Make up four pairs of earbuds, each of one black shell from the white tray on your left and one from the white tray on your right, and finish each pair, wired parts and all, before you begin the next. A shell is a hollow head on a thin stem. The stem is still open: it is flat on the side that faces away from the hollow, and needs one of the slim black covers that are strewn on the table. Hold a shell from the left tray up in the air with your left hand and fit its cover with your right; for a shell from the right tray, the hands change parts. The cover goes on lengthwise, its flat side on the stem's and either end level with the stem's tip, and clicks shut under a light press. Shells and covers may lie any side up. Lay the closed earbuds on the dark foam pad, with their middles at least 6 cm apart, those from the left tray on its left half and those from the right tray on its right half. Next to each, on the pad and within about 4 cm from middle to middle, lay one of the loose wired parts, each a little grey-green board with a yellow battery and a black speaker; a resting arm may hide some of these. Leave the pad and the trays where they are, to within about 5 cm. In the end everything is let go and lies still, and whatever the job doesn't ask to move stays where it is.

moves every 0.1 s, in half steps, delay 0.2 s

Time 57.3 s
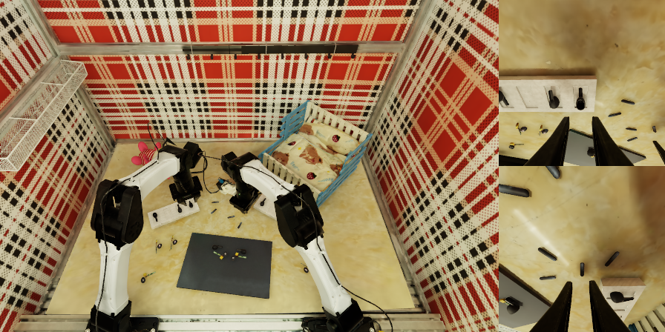C551 R496717374502600499554500584022 L445710378500600498591501541030

R498492506501506503500
R500492506501506503500
R500492506501506503500
R498492506
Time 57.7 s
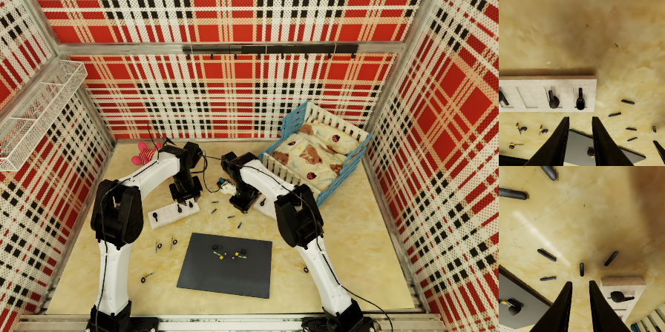C551 R496717374502600499556500583022 L445710378500600498591501541030

R496492505
R497494503
hold
hold
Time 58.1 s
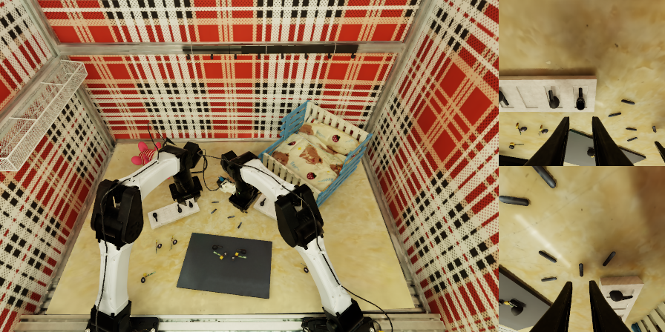C551 R495716375501600500557500582022 L445710378500600498591501541030

R503502497
R503500497
hold
hold
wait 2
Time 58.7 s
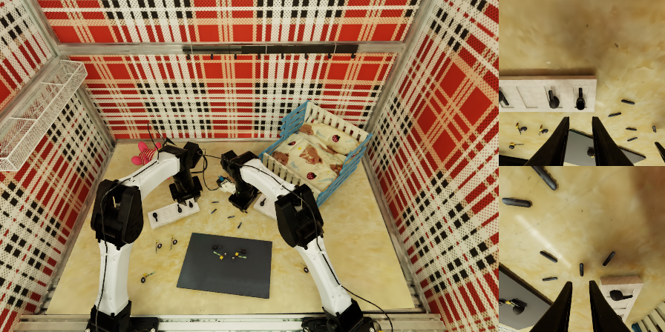C551 R495716375500600499557500582022 L445710378500600498591501541030

hold
R499502502500498500500 L499500502
R498502506500494500500 L498500506500498500500
R497506508500492500500 L495502509500496500500
R497508508500490500500 L492504510
R499516504500492500500 L492512506
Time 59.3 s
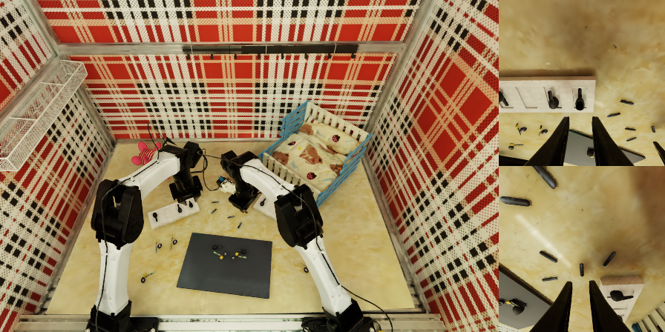C551 R495716375501600499557500582022 L445710378500600499591501541030

R499522502500494500500 L490518503
R499528504 L494524500
R499534502 L494532498
R502536501 L493536495
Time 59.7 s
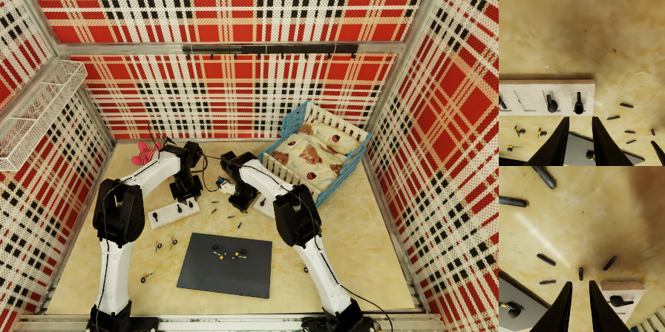C551 R495718375501600499556500583022 L445711379500600499591501541030

R500532500 L492536493
R499522502 L492528493
R499514504 L492520493
R499512502 L491514490
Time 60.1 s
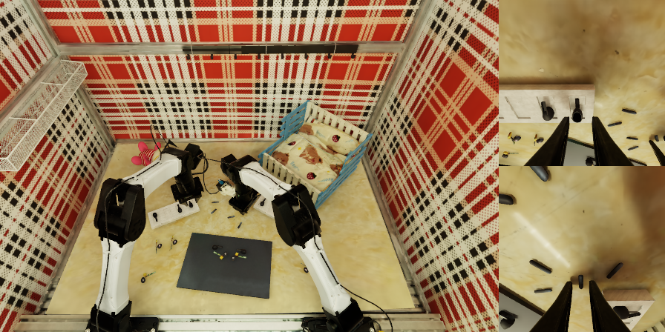C551 R495721375501600498555501583022 L445715380500600499591501541030

R502512501 L491514490
R502510501 L491512488496496501500
R503510499 L491512490
R501508498 L493508491
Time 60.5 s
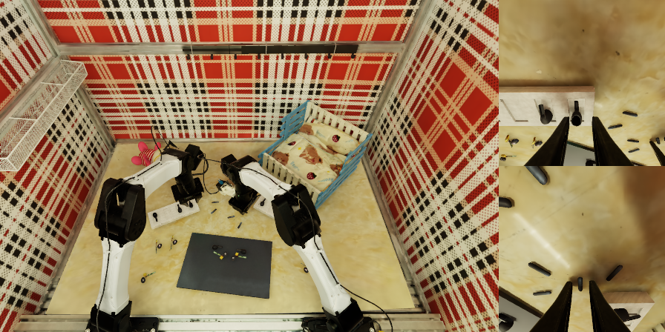C551 R495722376501600499555500583022 L445716380500600499591500541030

R500506500 L495504496
R500506500
R500506500
R501506498
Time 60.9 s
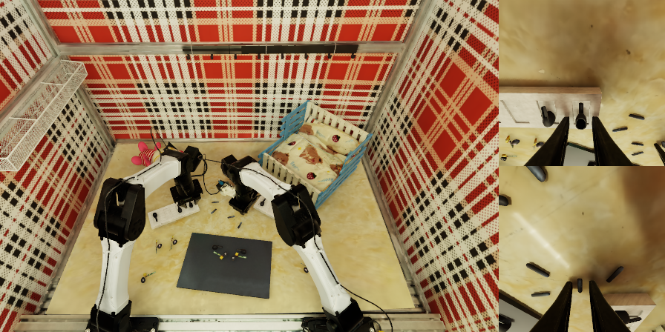C551 R495722376501600499555500584022 L444717379499600498591501542030

R501506498500498500495 L501500498500500500495
R500506500500498500495 L501500498500500500495
R499506497500498500492 L501500498500500500492
R499506496500498500492 L502498501500500500492
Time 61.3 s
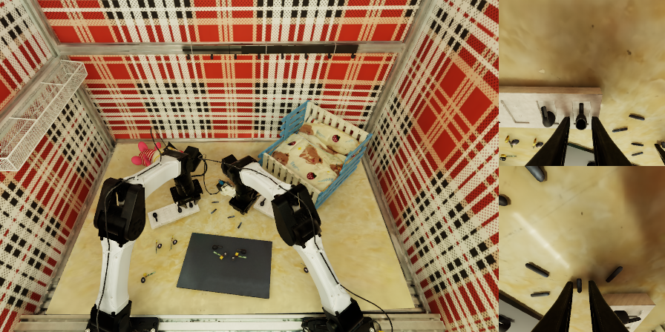C551 R495722376501600499555500584019 L444717379499600498590502543027

R499506496500498500493 L502496501500500500492
R501506496498498499495 L502498501500500500492
R501506496498500499495 L501496503503500499493
R501506496499500497495 L503498503503500499494
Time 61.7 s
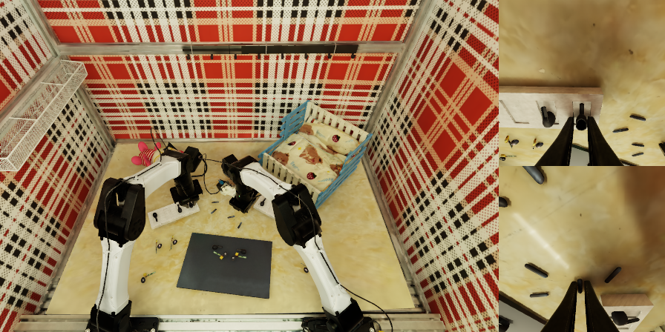C551 R495722376500600500554500584008 L444717379499600498590502543016

R501506496 L501498503503500499494
R503506497 L500498500500500500495
R503504497 L501498498500500500506
R503506497499500497506
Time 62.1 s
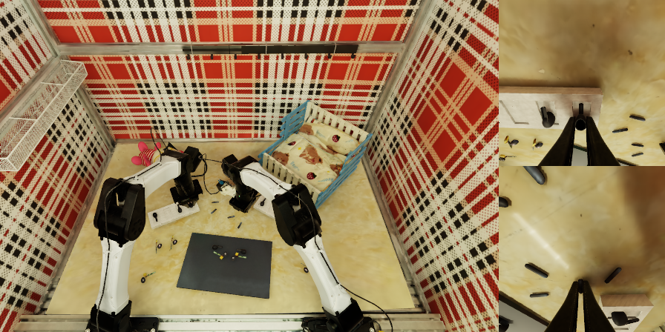C551 R495722376500600500554500584005 L444717379499600498590501543013

R503506497
R505506498
R505506498
R505496498 L501488498
R505486498 L500478500
R506460496500500500500 L503452499502502501500
R505432493501498503500 L504426499504504501500
R504406476510492519500 L514412490518520504500
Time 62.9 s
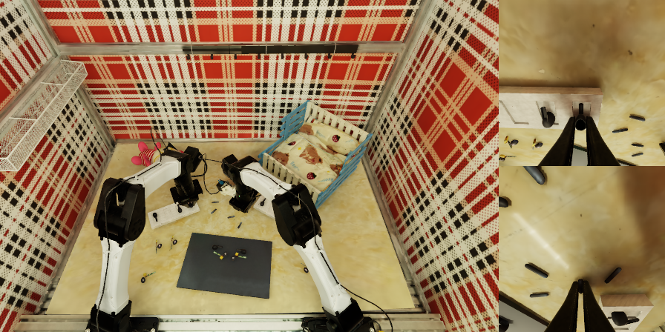C551 R495722376500600500554500584005 L444717379499600497590502543013

R500382466523486538500 L522406480529536508500
R494352445542474572500 L539408457551566512500
R476334449559466602500 L553416453569588514500
R464326447567460628500 L566422453587604506500
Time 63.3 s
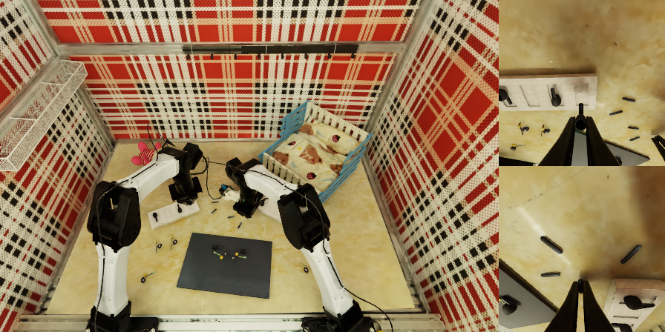C551 R499718367495600497550505586005 L445708375498600503594501535013

R449320454569454646500 L574414471601612496500
R442316447564450655500 L586406484610616478500
R443306435558446659500 L596396488613618464500
R448310432549448647500 L608388483607620445500
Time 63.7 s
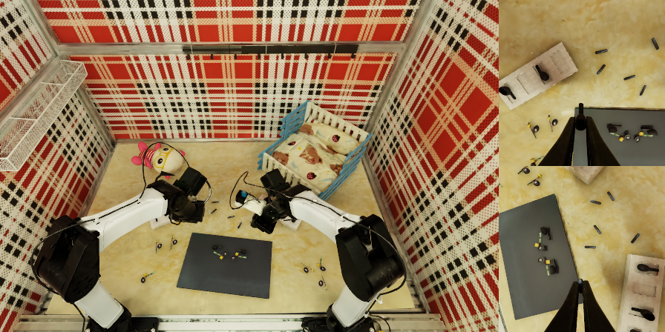C551 R503701350444582512535510593005 L453701357507594535599499484013

R459312432543450634500 L620380473601626432500
R469332451536460602500 L627372460591628418500
R483350460532468582500 L626364445584630407500
R491380471527476556500 L617362434572622405500
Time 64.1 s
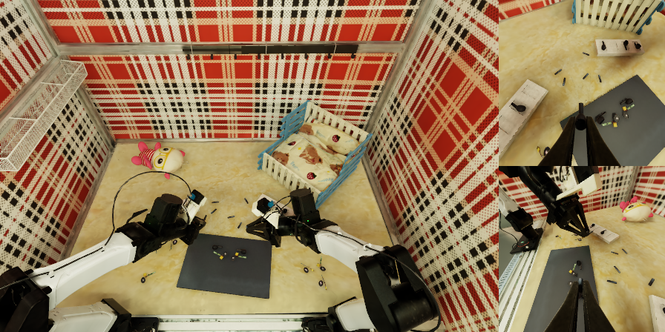C551 R498687340405531509513513598005 L463694350552568552575493434014

R496406482523484536500 L604364425561614407500
R499422491520490522500 L576380430551592423500
R501440498516494514500 L551392440542572436500
R501456503511498510500 L526410456534548457500
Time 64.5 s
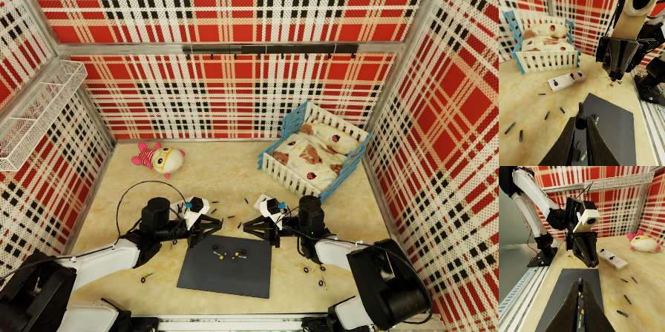C551 R496676336400506500501508600005 L478685343593527525529486405014

R501462504510500508500 L511430470529530472500
R501468504509500505500 L505448480523518483500
R501474504507500505500 L502464488519510490500
R501476504507500505500 L502474494513508492500
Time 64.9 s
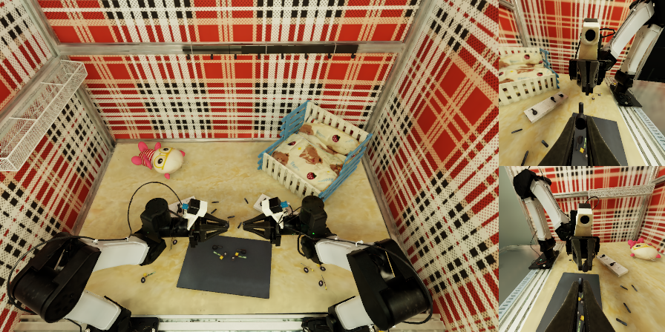C551 R496673336400502498498505600005 L483676338600506505506492400014

R498478506508500503500 L501478496513506494500
R499482504506500502500 L501480498511504493500
R499490504 L501486503508502496500
L501492504
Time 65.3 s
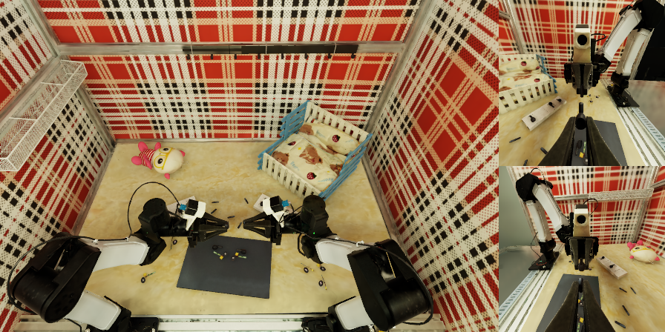C551 R496671336400501498498503600005 L483674336600503502502496400014

R499506502 L500498506
R499506502 L500500506
R499506502 L501502504
R499506502
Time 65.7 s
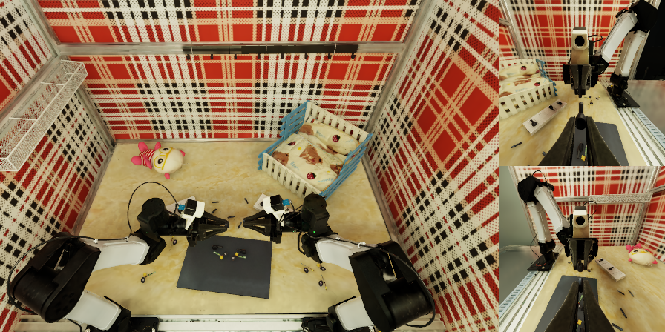C551 R496669336400500498498501600005 L483672336600501501501499400014

R499504502
R499504502
R499504502
R500504500
hold
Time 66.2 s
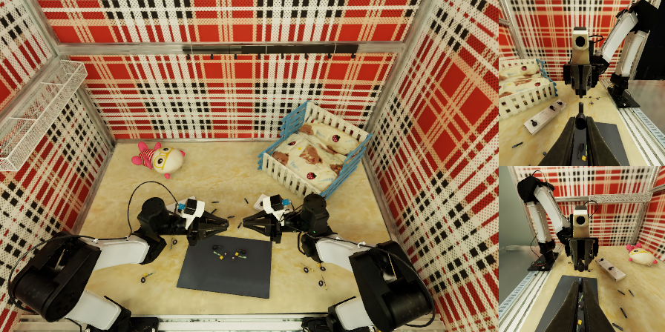C551 R496669336400500498498502600005 L483672337600501501501499400014

hold
hold
R496502501
R490502499502502501500
R477502498
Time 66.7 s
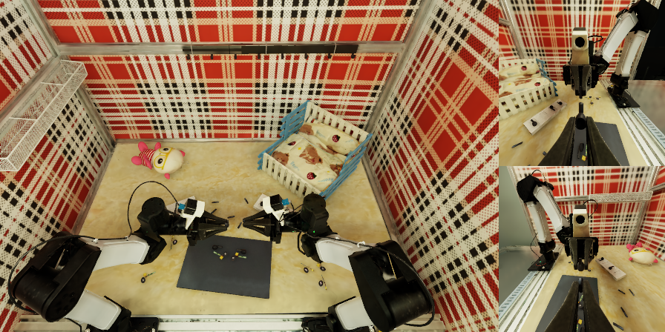C551 R496670336400501498498503600005 L483672337600501501501499400014

R468500499506504500500
R464500500506504500500
R467496503508504501500
R478498507506506500500
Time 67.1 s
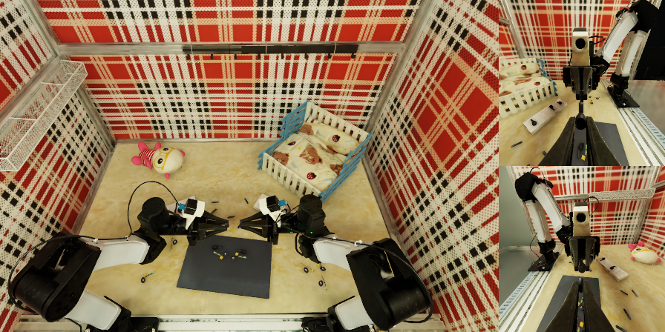C551 R493671335400501498498503600005 L483672337600502501501499400014

R487498506506506502500
R492498506504504501500
R493498502
R494494500
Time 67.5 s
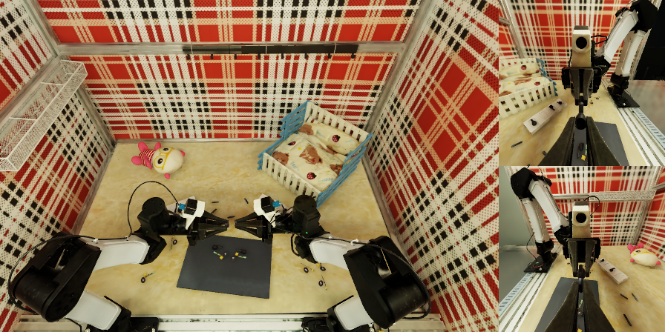C551 R490671336400501499499501600005 L483672337600502501501499400014

R494492500
R496494501
R497494501
R499494502
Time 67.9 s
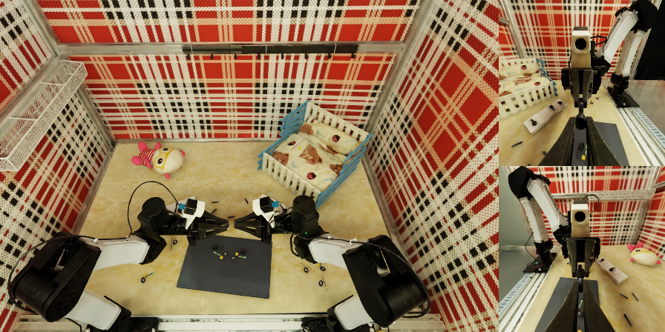C551 R490671336400501499499502600005 L483672337600502501501499400014

hold
hold
hold
hold
